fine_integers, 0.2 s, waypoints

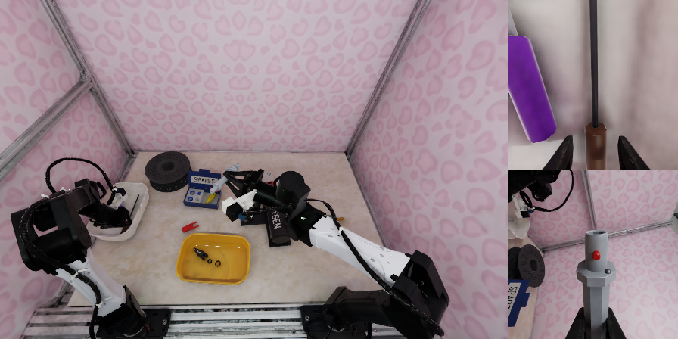R 288 22 353, 46 89 6, 15 -14 98, 17. L 323 446 26, 19 -17 -97, -3 -99 17, 40. Camera -105 -28 828, 66 -4 -75, -2 -100 3
28789,2153,35325,6701,19128,21275,1687,32269,44574,2590,29577,-162,2836,4034

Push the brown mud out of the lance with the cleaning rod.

28799,2142,35340,6706,19130,21279,0,31711,44277,2098,29481,73,2531,3554
